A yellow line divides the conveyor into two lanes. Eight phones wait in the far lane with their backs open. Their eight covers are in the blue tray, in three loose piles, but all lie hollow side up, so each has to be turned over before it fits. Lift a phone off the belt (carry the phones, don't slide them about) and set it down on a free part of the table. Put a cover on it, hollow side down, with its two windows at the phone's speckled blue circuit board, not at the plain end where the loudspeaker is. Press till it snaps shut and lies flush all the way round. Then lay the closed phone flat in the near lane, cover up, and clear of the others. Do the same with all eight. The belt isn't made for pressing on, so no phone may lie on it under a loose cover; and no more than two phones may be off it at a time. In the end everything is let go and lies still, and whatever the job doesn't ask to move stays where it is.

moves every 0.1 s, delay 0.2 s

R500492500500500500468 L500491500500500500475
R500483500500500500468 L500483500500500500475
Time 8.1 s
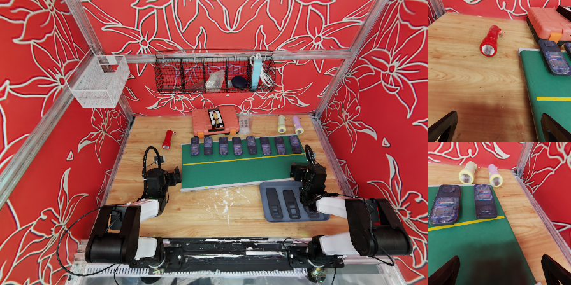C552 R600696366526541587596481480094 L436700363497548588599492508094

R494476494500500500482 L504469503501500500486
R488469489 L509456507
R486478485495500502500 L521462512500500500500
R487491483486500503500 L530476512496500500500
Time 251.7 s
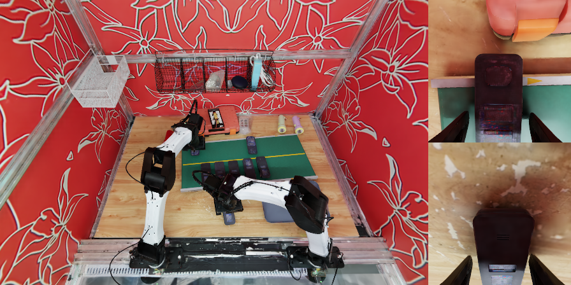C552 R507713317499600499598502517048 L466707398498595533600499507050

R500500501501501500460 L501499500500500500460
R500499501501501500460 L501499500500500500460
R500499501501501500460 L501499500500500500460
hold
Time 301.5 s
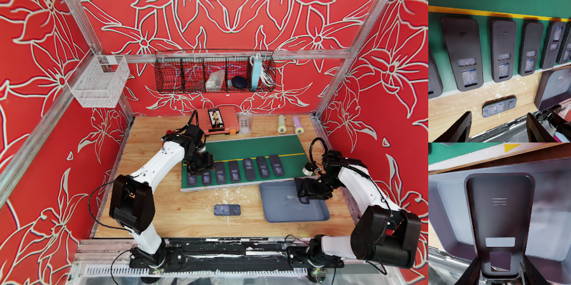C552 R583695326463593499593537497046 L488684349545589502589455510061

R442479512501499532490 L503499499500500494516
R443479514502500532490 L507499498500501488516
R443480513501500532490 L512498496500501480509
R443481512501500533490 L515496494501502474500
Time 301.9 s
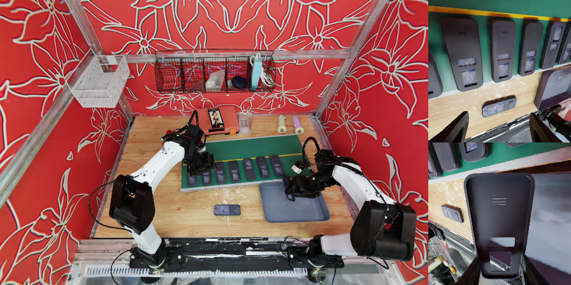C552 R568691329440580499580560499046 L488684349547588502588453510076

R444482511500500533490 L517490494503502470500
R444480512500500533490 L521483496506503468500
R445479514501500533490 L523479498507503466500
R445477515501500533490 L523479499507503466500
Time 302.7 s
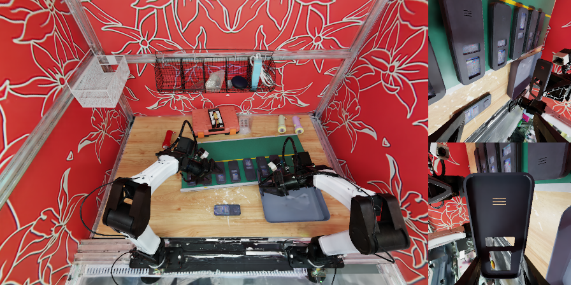C552 R538687332408538499538592495046 L497688344583556500556418512076

R463469515506498531490 L518471501509503465500
R463469512507497527490 L516472500509503465500
R464469507508496522490 L516474500509504467500
R465469503508496518490 L516476499509504470500
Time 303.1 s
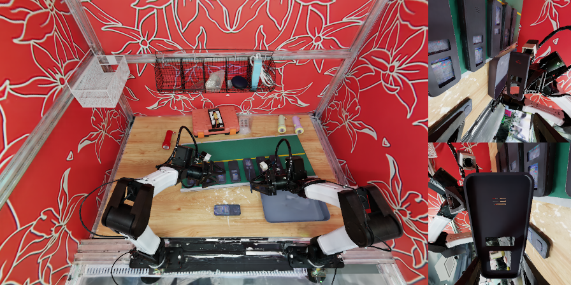C552 R529687336402519502519598491046 L502686344595530502530405511076

R470470501509496514490 L517476496509504476500
R477473502509498511490 L518475492509504481500
R485479504508500508490 L518475490509505485500
R487485504507501506490 L514477492509504489500
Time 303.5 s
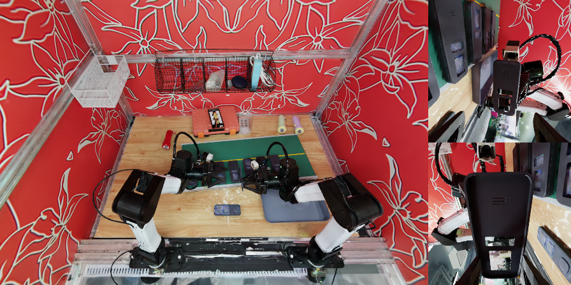C552 R521683336400507498507600493046 L507686346599512503511401511076

R487489503506500505490 L509482494508502492500
R486491502506500504490 L508487495506501494500
R486492503505500504490 L508490497505500495500
R486491504505500504490 L508493498505500496500
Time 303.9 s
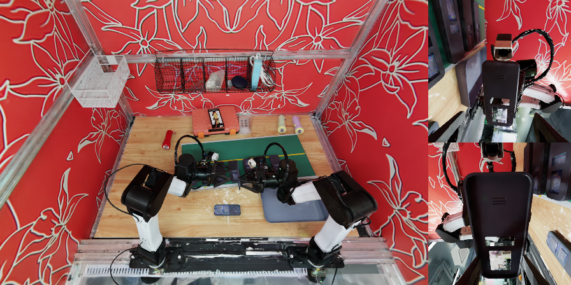C552 R518681336400503498504600494046 L511682344600504500504400507076

R489490505506500504490 L508493499505499496500
R492489505506501504490 L508492500505499496500
R493489504507500503490 L506492501505499496500
R494491503506500503490 L503492501505499497500
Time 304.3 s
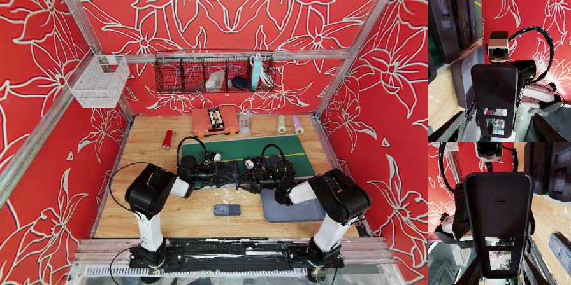C552 R516682336400502498503600493046 L514682343600502499502400507076

R494492503506500503490 L500492501505499497500
R494492503506500503490 L500492500505499497500
R495493503505500502490 L500493500505499497500
R497494502504500501490 L500493500505499498500
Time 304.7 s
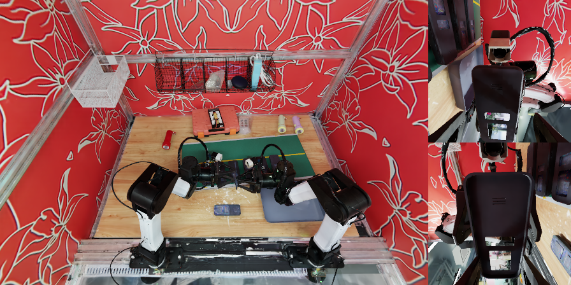C552 R515681337400501498501600495046 L514682343600501499501400507076

R499497501 L500495499504500498500
L500497499
L500498499
hold
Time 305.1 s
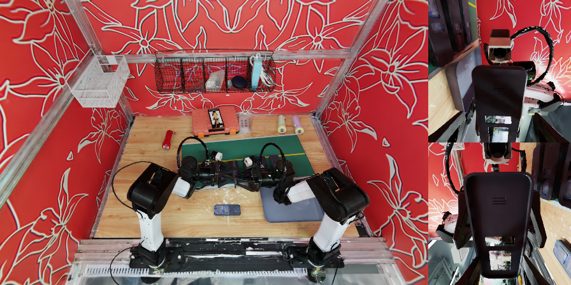C552 R514680337400500499500600498046 L514680344600500500500400503076

L500502499
L500502499
L499502499
L499502499
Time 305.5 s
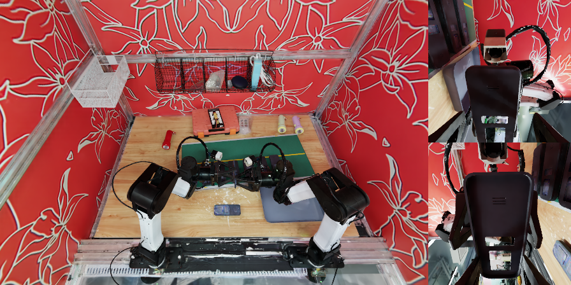C552 R514680337400500499500600499046 L515679344600499500499400501076

hold
hold
hold
hold
hold
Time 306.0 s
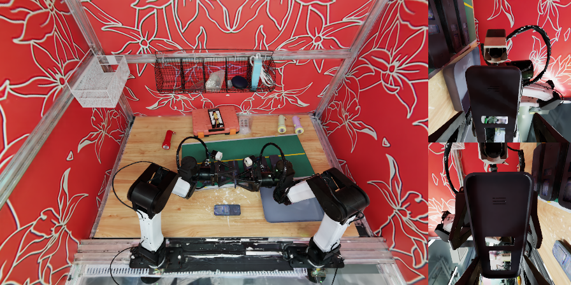C552 R514680337400500499500600499046 L515679344600499500499400501076

hold
hold
hold
hold
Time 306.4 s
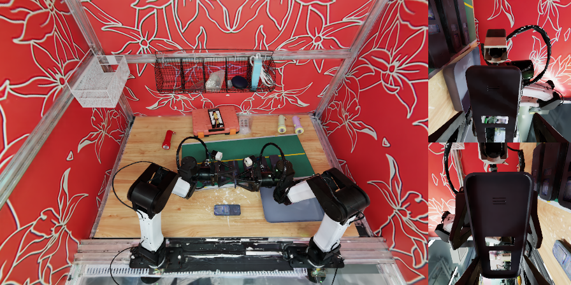C552 R514680337400500499500600499046 L514680344600499500499400502076

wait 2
L500500500499500500460
L500500500500500500460
L500500500500500500460
L500499500501500500460
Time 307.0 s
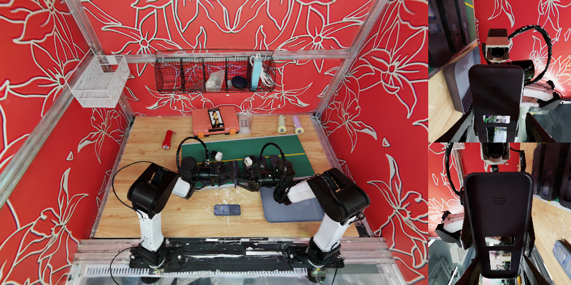C552 R514679337400500498500600499046 L514680343600499500499400503047

L500499500501500500460
L500499500501500500460
R500501500499500500524
R500501500499500500524
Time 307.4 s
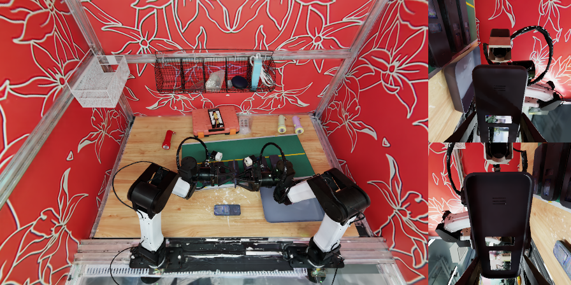C552 R514679337400500498500600499046 L514680343600499500499400503047

R500501500499500500522
hold
hold
hold
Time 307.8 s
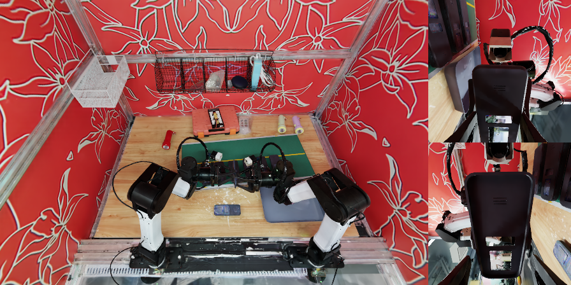C552 R514679337400500498500600499068 L514680343600499500499400503047

R508501500 L492500498
R517501500 L484501497
R526503498500499499500 L484503493503503502490
R533502496502499498500 L487501490507506504490
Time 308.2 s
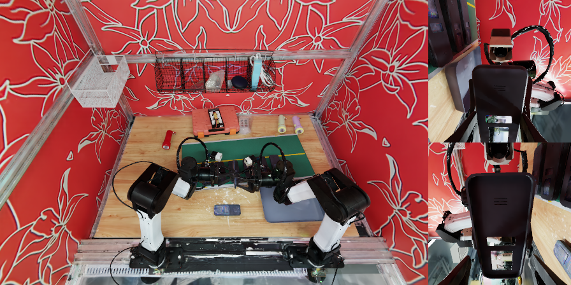C552 R515680337400500499500600498068 L513682343600500500500400504047

R528501493506494493500 L494498488513511508490
R521502491508490488500 L496498487516515511490
R518505490509487483500 L497500489517517514490
R519511489508486479500 L496506489516518515490
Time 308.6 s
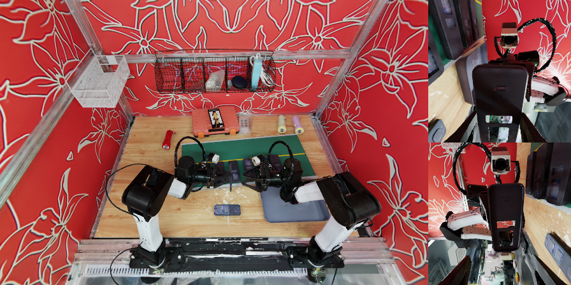C552 R523678338400505499505600503068 L510683341600507494507400495047

R526518485506486476500 L494514482514519518490
R533518480507484473500 L492516476513520519490
R540514477509483471500 L492514473515521520490
R545513475510482468500 L492516472516522521490
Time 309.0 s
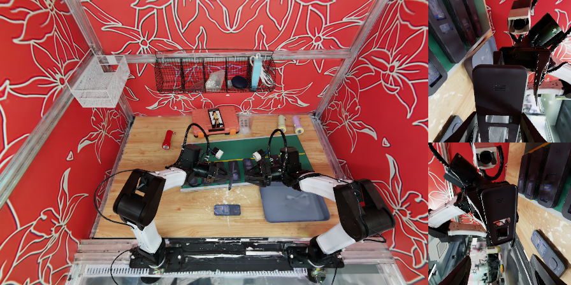C552 R526679340402519493518598513068 L510683342596522484518404477047

R548516471509480466500 L492520470514522522490
R550517468508479465500 L491523468512521522490
R550516466507479467500 L490521470511519522490
R546515467505480470500 L490517476513518520490
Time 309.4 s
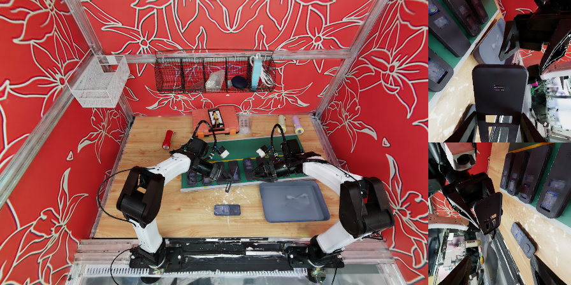C552 R535680341411544490539587530068 L510685338586543473528415455047

R541516470503482473500 L492514481514518520490
R538512476503484474500 L492514483514517519490
R538508482505486475500 L493513485514517519490
R538505485506487476500 L492513485513516519490
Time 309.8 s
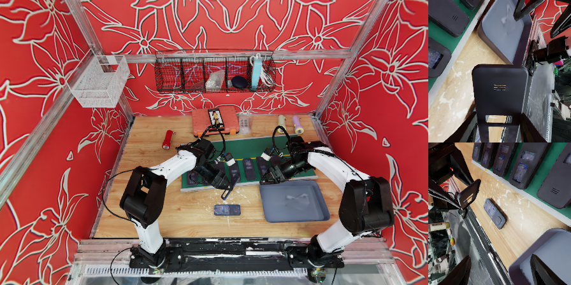C552 R546684335429568482555569547068 L509689332571563468533430436047

R538502486507488477500 L492511487514516519490
R538500486508488477500 L492510488515516519490
R538500487508488477500 L492509488515516519490
R538500487508488477500 L492508489515515519490
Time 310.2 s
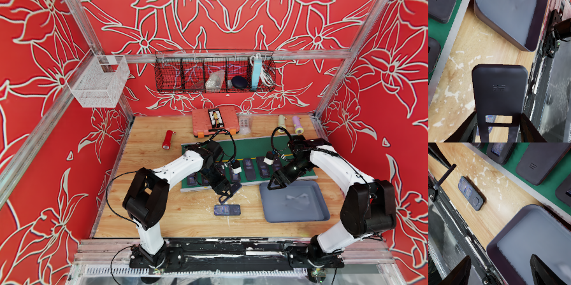C552 R556686334449584482562550560068 L508693328554578468531447421047

R535501488507489478500 L492506490516515519490
R533502487506489479500 L491505491516515519490
R529503486503491481500 L491503493517515518490
R525505485501491483500 L491502495517514518490
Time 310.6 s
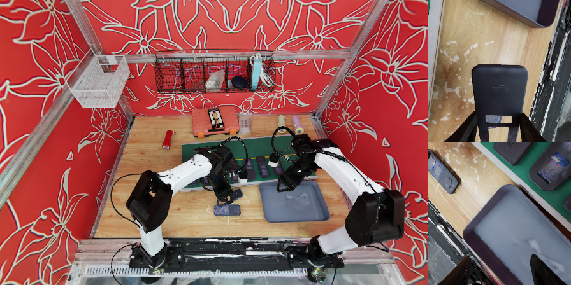C552 R565686334470595491564527572068 L507697324533591474524465409047

R521504486500492486500 L491501497518514518490
R519504486500493488500 L492499498518514518490
R516503487500494490500 L492499500517513517490
R514502488500495491500 L492499501516512516490
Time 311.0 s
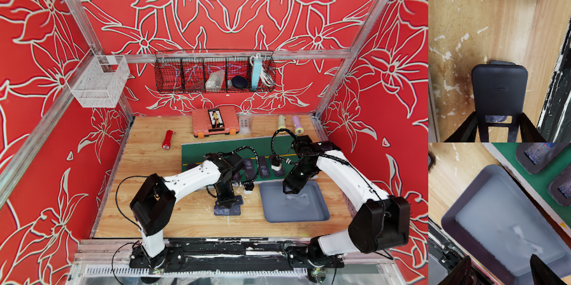C552 R571687333484599494562514577068 L507699321514598486512484402047

R513502489500495492500 L491503499511507512490
R513502489500495492500 L492506497506503508490
R512503489499495492500 L492509496502500506490
R512502490499495492500 L493512496501499504490
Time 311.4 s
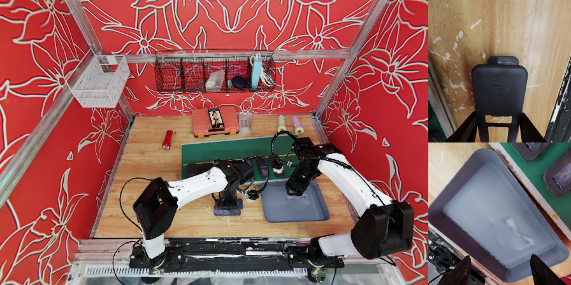C552 R574687332492600498560507580068 L507699321504600497502497400047

R509502490498497494500 L495511496500499503490
R507502490498498496500 L497511497
R504502490497498498500 L498510498
R503502490496498499500 L498511498
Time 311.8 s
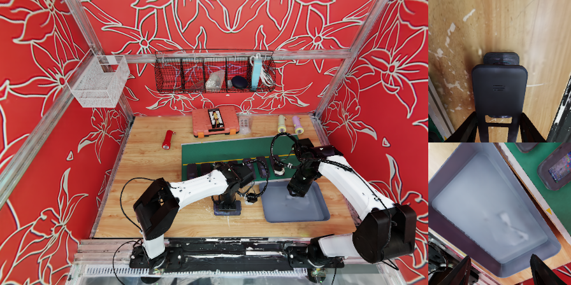C552 R577687332498600501558500582068 L505702320501600499501499400047

R502501490496499499500 L497513497
R502502490496499499500 L497513497
R502502490496499499500 L497511497499499503490
R501501491496499500500 L497508498
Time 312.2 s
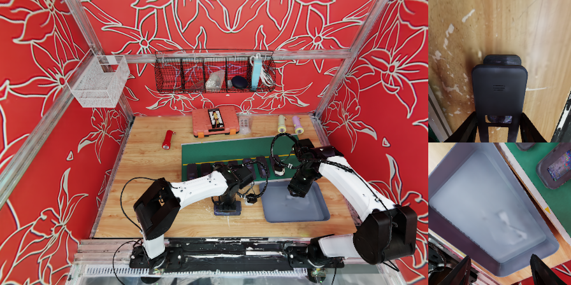C552 R577687331499600501557500582068 L505705320502600499501499400047

R500500494 L497505497
R500499497 L497505497499499503490
L496505497499498503490
L496505497499498503490
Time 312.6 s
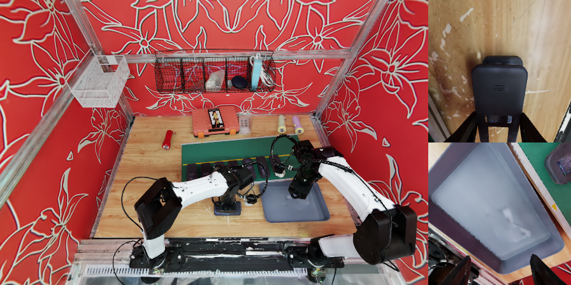C552 R578688329500600498557502582068 L506705320502600499501499400047

L496504497499498503490
L497502497
L497501498
L498500498
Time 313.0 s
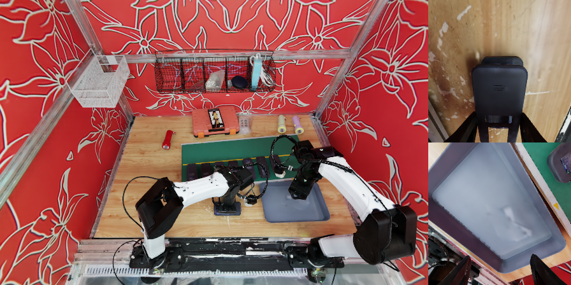C552 R578688329500600497556503583068 L505706320500600499502499400047

L497500499
L498500499
hold
hold
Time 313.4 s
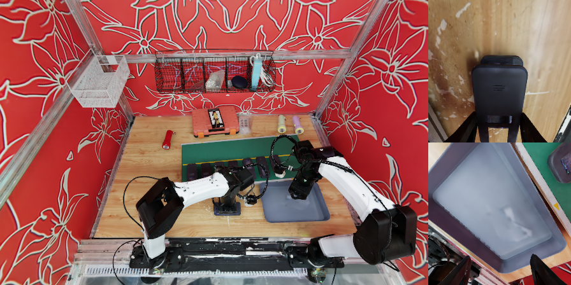C552 R578688329500600497556503583068 L505706320500600499503499400047

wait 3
L501501500
L503503500
L503505500
L503506500
L503506500
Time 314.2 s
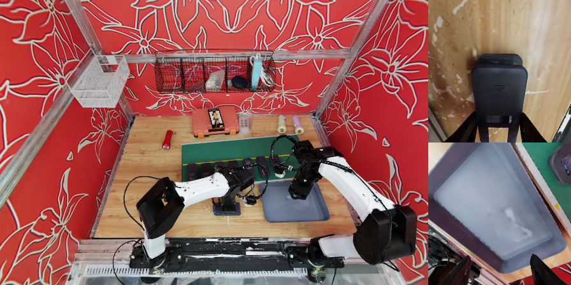C552 R578687329499600497556503583068 L505707319498600498503498400047

L503506501
L503507501
L504507502
L502509501
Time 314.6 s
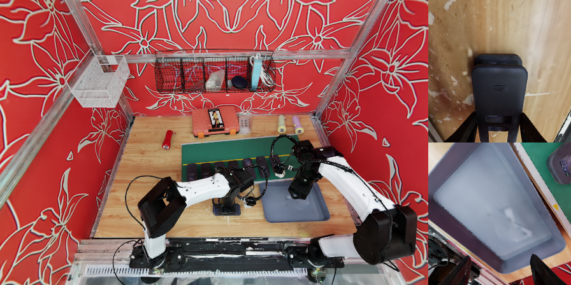C552 R578687329499600497556503583068 L504709319498600498503498400047

L500512499
L497514498499500501490
L495515497498500503490
L495515497498500503490
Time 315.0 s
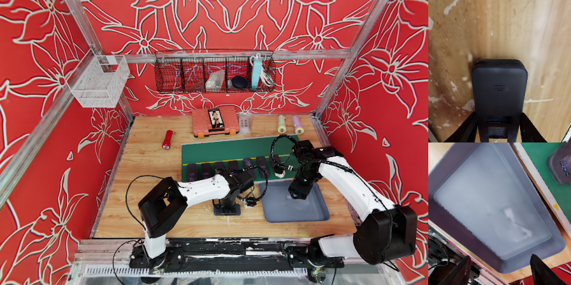C552 R578687329499600497556503583068 L505710319499600499502499400047

L493518495497500504490
L492521494497500505490
L490523493496500505490
L489523493496500506490
L487525492495500506490
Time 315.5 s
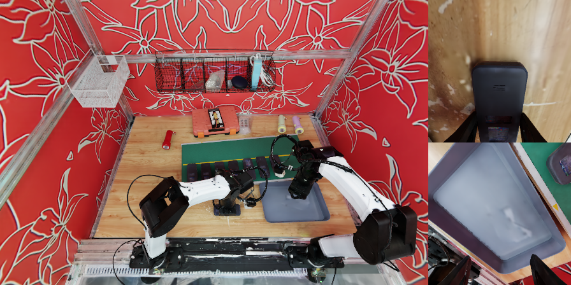C552 R577687329499600497556503583068 L505712319499600499502499400047

L486529491495500507490
L484532490494500508490
L482535488494500509490
L480538487493500510490
L480540487493500511490
L478543486492500511490
L477545485492500512490
L476546484492500512490
L475549484491500513490
L473552482490500514490
L472556481490500514490
L470559480489500515490
L469562479489500516490
L469561479489500516490
L500500500500500500490
hold
L498503499
L498506499
L498507499499500501521
L498507499499500501521
L498507499499500501519
L500503500
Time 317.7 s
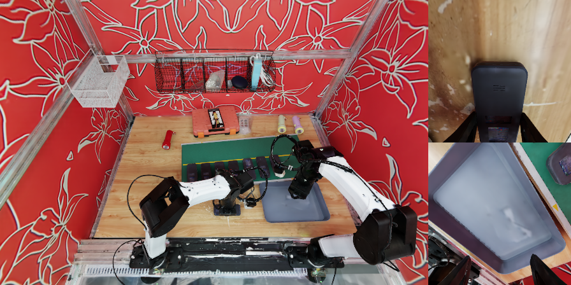C552 R577687329499600497556503583069 L505713319498600498502498400066

L502500501
L503499502
L502499501
L502499501
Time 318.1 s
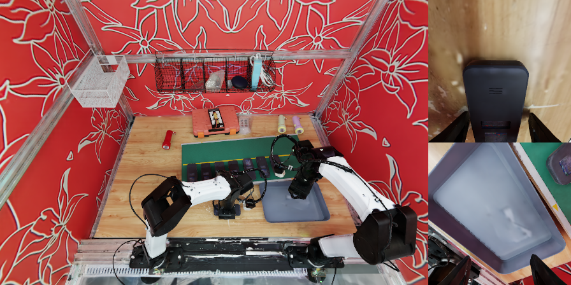C552 R577687329499600497556503583069 L504714319497600498502498400066

L501490500
L501481500
L501466500
L502452501
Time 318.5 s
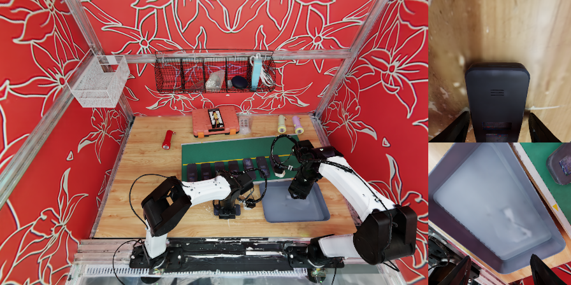C552 R577687329499600497556503583069 L504714319497600497502498400066

L497444502
L489442501
L479452500501497500500
L472462501501494500500
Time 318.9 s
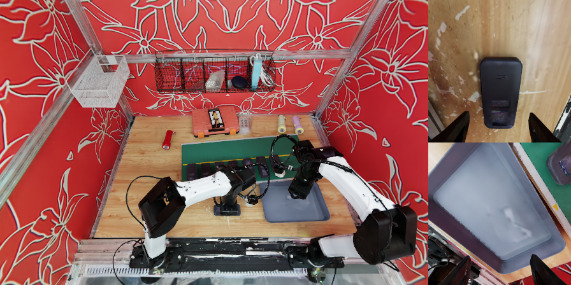C552 R577687329499600497556503583069 L505702320499600499503499400066

L463471503502488499500
L457476505503484497500
R491502499500498499496 L451482505504482497500
R482504497500496499500 L452484506505482497500
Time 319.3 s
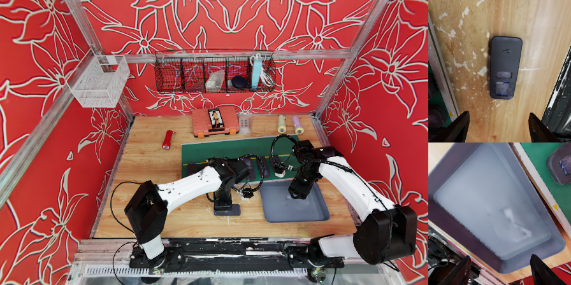C552 R577687329499600497556503583069 L496693321501600500512500401066

R470506495500494499500 L455486507505482497500
R464509494500494499500 L456487508505483497500
R461511494499494499500 L456488509505483496500
R460513494499494499500 L456488509506483496500
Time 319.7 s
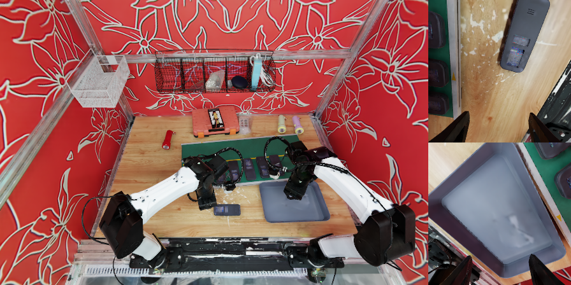C552 R569687328499600499549502587066 L481690323503600504531503405066

R460514495499495499500 L456488508506484496500
R459512496500495499500 L458488508506485496500
R458511497500495499500 L460489507505487497500
R457510497501495499500 L463490506505489497500
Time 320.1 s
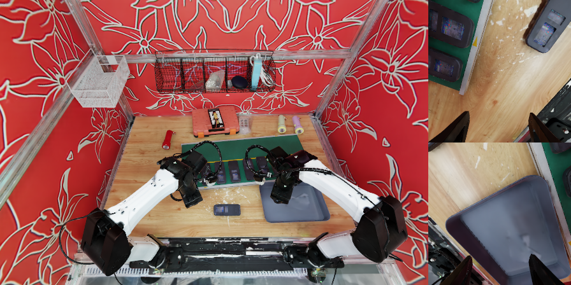C552 R556691325500600497539503592066 L466687325505599510551506414066

R458511497501494499500 L469491503504491497500
R458511496500494499500 L474492502503493497500
R459511497500494499500 L480493500502495497500
R458512497500494499500 L484494500502497497500
